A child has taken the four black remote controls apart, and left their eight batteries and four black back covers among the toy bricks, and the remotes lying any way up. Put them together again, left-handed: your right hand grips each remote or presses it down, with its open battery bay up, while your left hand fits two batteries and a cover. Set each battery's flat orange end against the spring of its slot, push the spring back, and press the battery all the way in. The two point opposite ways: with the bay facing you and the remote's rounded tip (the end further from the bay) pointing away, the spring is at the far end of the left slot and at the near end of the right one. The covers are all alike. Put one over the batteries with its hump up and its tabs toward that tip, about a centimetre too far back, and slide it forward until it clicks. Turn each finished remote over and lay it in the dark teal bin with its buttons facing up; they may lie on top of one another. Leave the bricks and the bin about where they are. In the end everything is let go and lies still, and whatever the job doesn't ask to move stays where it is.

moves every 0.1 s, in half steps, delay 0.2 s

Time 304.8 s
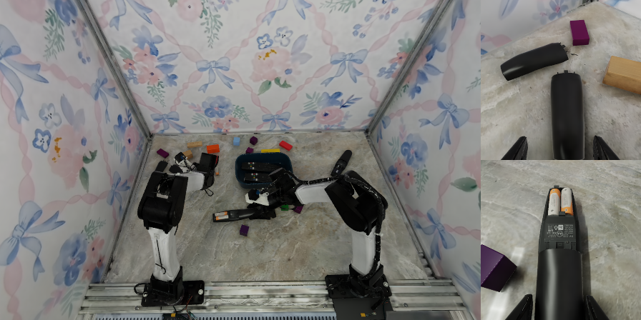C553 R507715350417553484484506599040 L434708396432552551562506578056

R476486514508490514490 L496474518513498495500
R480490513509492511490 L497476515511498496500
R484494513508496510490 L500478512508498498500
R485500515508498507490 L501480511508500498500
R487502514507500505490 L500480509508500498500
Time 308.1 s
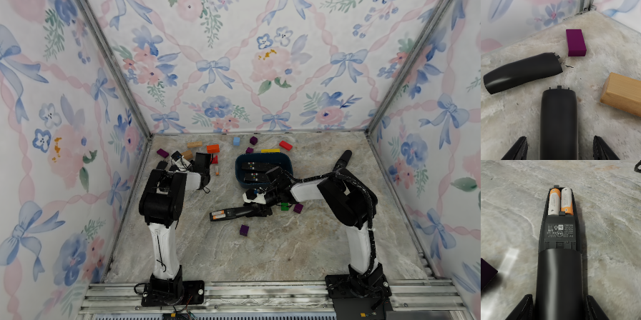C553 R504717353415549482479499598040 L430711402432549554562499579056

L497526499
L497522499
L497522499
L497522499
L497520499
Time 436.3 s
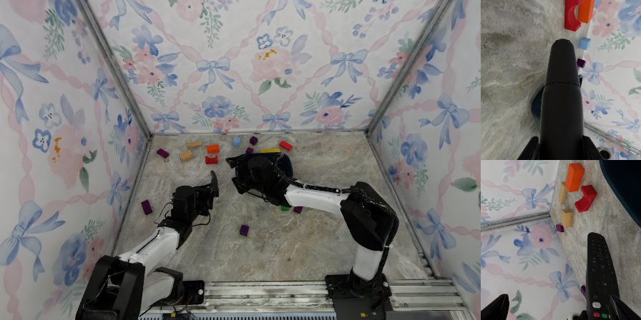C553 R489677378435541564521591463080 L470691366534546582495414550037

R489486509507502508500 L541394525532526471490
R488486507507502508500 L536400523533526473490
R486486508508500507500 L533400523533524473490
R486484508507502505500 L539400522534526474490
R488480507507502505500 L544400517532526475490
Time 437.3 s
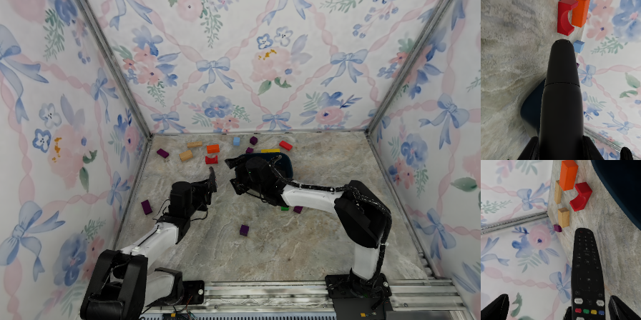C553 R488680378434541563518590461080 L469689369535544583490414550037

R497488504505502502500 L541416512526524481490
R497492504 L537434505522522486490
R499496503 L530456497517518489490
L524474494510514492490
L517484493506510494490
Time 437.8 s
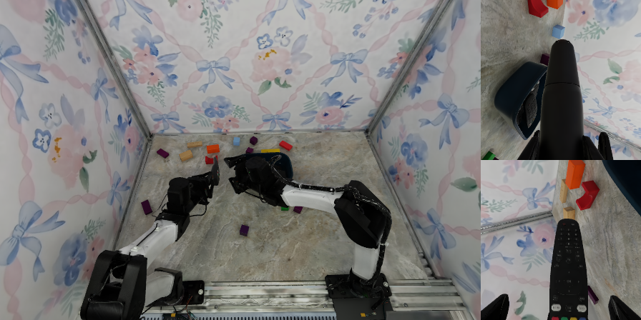C553 R487678379434538564516591463080 L472679372544531584486410541037

L510494494503508498490
L506498494
L503502496
L499506498
L499506498
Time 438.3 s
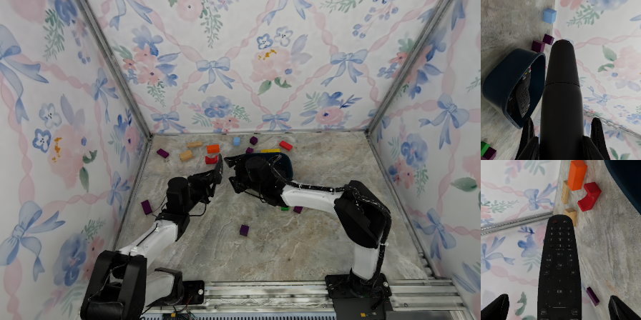C553 R487678379434538565516592463080 L475677372549527583486409538037

L499508498
L497508499
L497508499
L499508498
L497508499
L497506499
L499504498
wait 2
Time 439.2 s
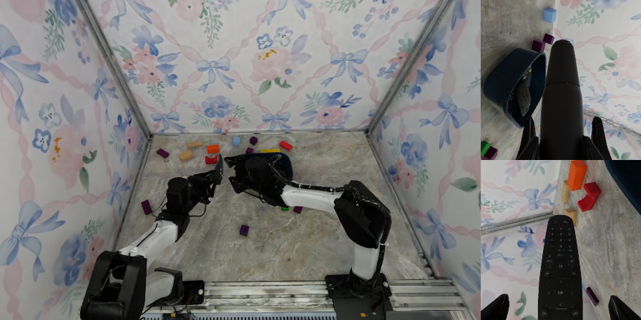C553 R487678379434538565517592463080 L475677371549527583486409538037

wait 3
R488510511
R479516523
R474520528
R483516519
R488508516
R491502517503502501500
R489502517
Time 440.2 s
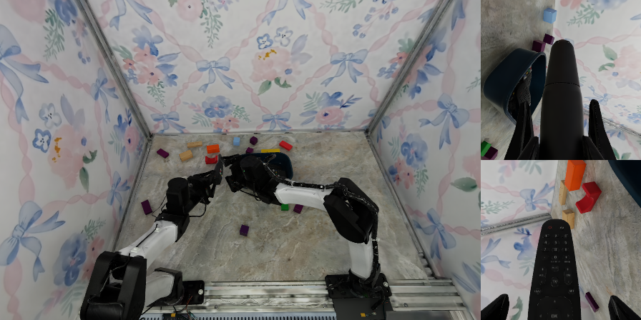C553 R483681383434539565517591463080 L474677371549528583486409538037

R491506517
R492506518
R492502518
R492502518
R497502515
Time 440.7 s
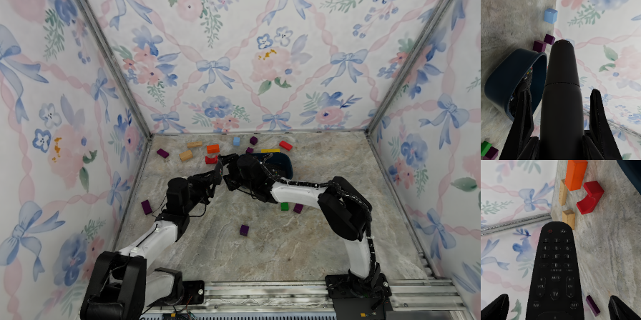C553 R480683385434539565517591463080 L474677371549528583487409539037

R500502512
R505500509
R505498509502502499460
R505498509502502499460
R505498509502502499460
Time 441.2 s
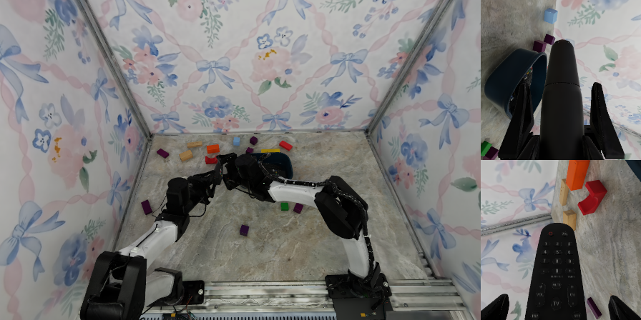C553 R479683386434538565517591463071 L474677371549528583487409539037

R506500506500502500460
R503500505500502500460
R502500503500500500460
hold
hold
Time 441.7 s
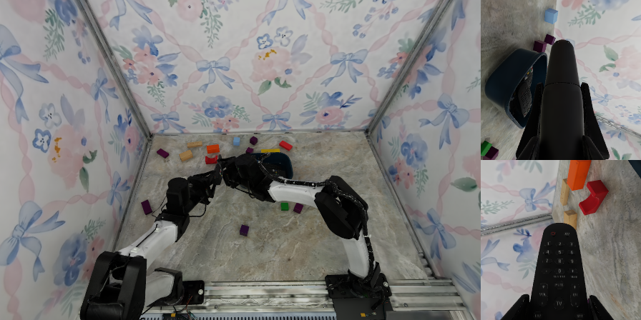C553 R479683386434538565517592464045 L474677371549528583487409539037

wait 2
L500500500500500500526
L500500500500500500526
L500500500500500500523
R497490499 L500504500
R494482497503500505490 L500508500
R494480497503500505490 L500510500
R495482498503500505490 L496508489496502500500
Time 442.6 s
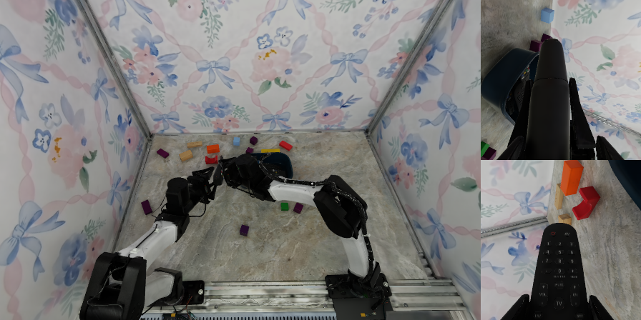C553 R480685387435541565519591462045 L474676371549526583486408537061

R497482499 L495506478493504499500
R499476498508490502490 L485504460491504500500
R501472497515482498490 L475504450487504501500
R509470500525472491490 L474510453478502501500
R518466504533466486490 L479520462467502502500
R528462505539462483490 L478532473455502505500
R530460501540460482490 L473528481450502505500
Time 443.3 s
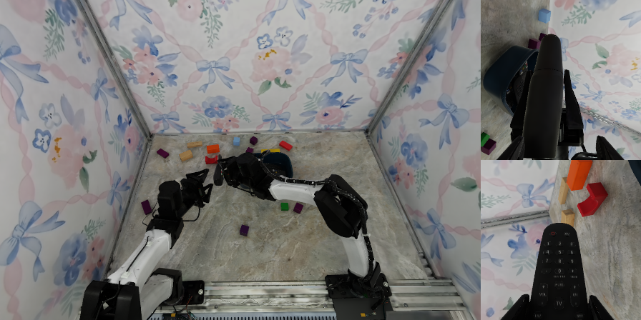C553 R480684387431538562524592469045 L470672365548527583485409538061

R529456498542458481490 L464526485446500505500
R526454493542456481490 L463534486441500505500
R525458491544454480490 L460542486437500505500
R527462492544454480490 L461542483435498506500
R527468492543454478490 L462538480440500504500
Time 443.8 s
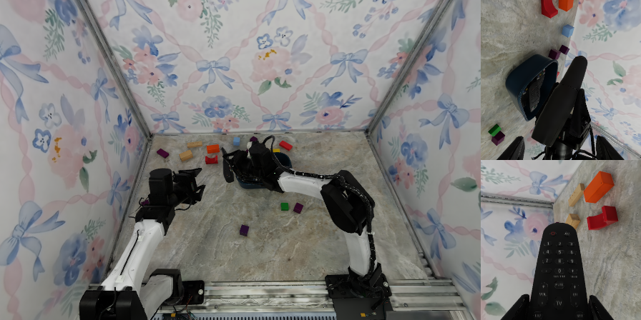C553 R486681392424535555539592495045 L463671366545548576486420559061

R529470491540454478490 L465534478445500503500
R526466490541452479490 L461534478455500502500
R524460489542452481490 L457532480463498504500
R523462487540450482490 L470526480474500503500
R524472482539448480490 L488520482482502501500
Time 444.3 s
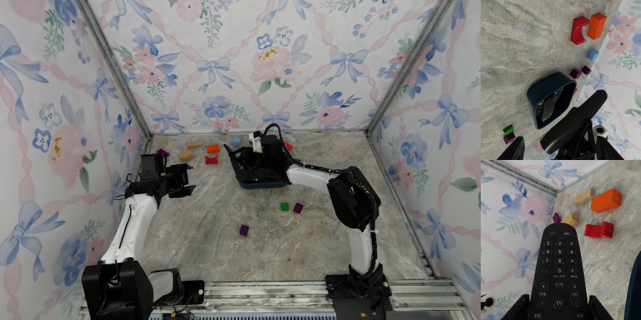C553 R493679395417534543549582529045 L453674367539569560486439578061

R525480479537446480490 L499516482486504499500
R526492476535446481490 L499512487489502497500
R528504480532448480490 L500510488489502497500
R528518484530450476490 L500508491492500498500
R530532488528452476490 L501506493494500497500
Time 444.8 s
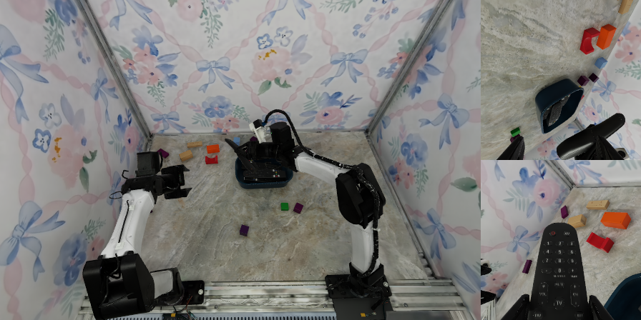C553 R498672397411534531546567559045 L451676366539573557487443581061

R533542489527454474490 L502504495
R533550486524456473490
R533550486524456473490
R532548484524456473490
R534548483522456474490
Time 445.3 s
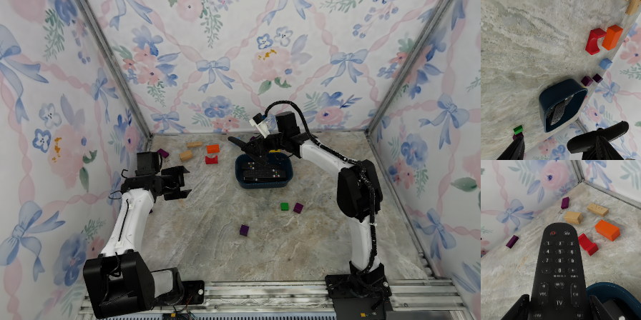C553 R504672401411540520538542582045 L452677365540574554487446583061

R536552482522456474490
R537556480520454475490
R539562480520454475490
R539568480519454473490
R539578480515460478490
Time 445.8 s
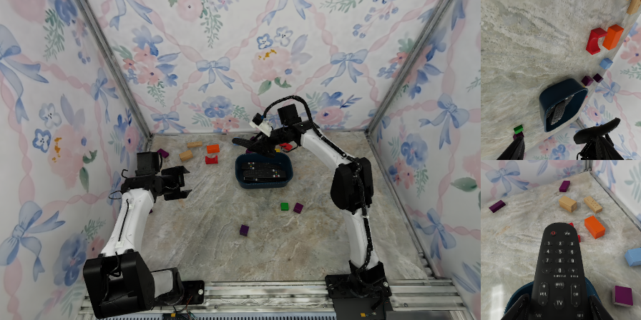C553 R511676406415552512521511597045 L452677365540574554487446583061

R537584480510466481490
R536584478505472484490
R526566481498478488490
R517554481493486492490
R512546480489490497490
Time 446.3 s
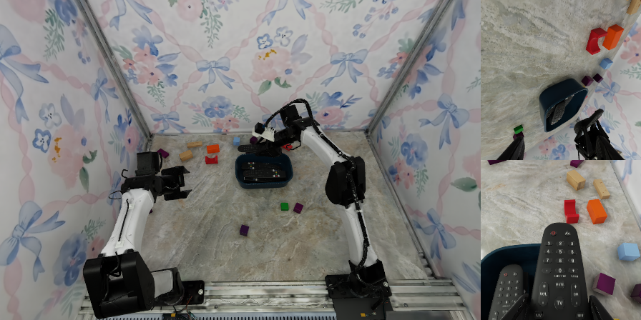C553 R517687408420560506503494600045 L452677365540574554487446583061

R509546475486494499490
R509550475484494500490
R510548476482496501490
R509538479484496500490
R508540477484498500490
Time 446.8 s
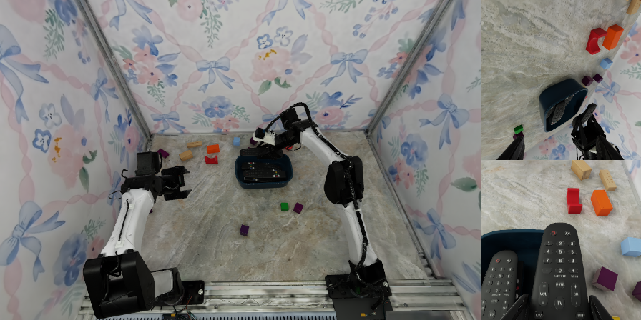C553 R518691408421561505500491600045 L452677365540574554487446583061

R507546476483498498490
R508546473481498499490
R507532476483498498490
R505526476484498500490
R505524476484498500490
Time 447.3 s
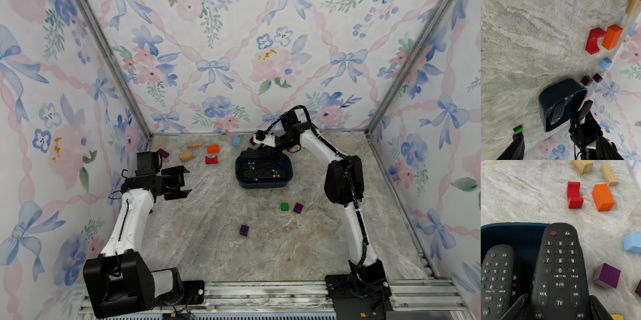C553 R518694408421562505500491600045 L452677365540574555487446583061

R505524476482498501490
R506524474482498501490
R506524474482498501490
R503518477484498500490
R500506484489498501490
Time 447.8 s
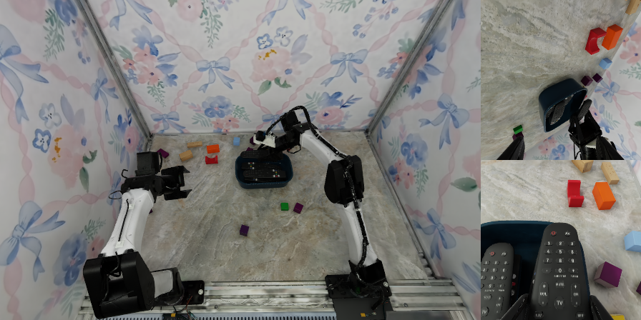C553 R519695408422562505500492600045 L452677365540574555487446583061

R497500490495498503490
R496500497
hold
hold
hold
